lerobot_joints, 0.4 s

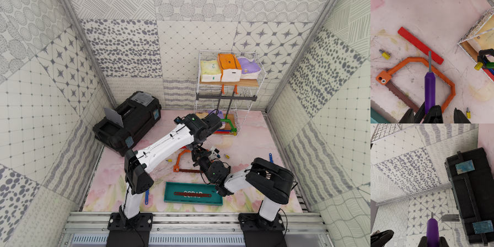R joints 56 103 31 78 26 107, 306 12 195, 87 48 8, -10 34 -93, 13. L joints -54 113 121 -85 -29 -95, 310 28 247, 49 13 -86, 64 -72 26, 42. Camera -119 62 894, 63 -1 -78, 0 -100 1
{"right_j1.pos": 55.8, "right_j2.pos": 103.5, "right_j3.pos": 31.2, "right_j4.pos": 78.2, "right_j5.pos": 26.4, "right_j6.pos": 107.1, "right_grip.pos": 14, "left_j1.pos": -53.7, "left_j2.pos": 113.0, "left_j3.pos": 120.6, "left_j4.pos": -84.7, "left_j5.pos": -29.3, "left_j6.pos": -95.2, "left_grip.pos": 45}

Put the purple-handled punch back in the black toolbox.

{"right_j1.pos": 55.8, "right_j2.pos": 103.5, "right_j3.pos": 31.2, "right_j4.pos": 78.2, "right_j5.pos": 26.4, "right_j6.pos": 107.1, "right_grip.pos": 0, "left_j1.pos": -51.9, "left_j2.pos": 111.9, "left_j3.pos": 115.0, "left_j4.pos": -79.6, "left_j5.pos": -28.8, "left_j6.pos": -93.0, "left_grip.pos": 45}
